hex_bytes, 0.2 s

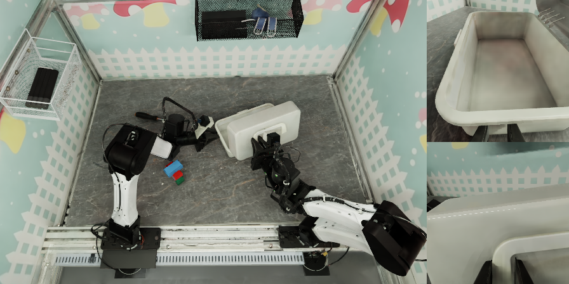R 132 765 447, -33 11 94, 94 12 32, 19. L -8 893 552, 91 29 29, 32 -3 -95, 16. Camera 948, -2 86 50, 100 2 0

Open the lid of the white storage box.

78780979E8338267FAFFF8008097FE7FE80C803D6D
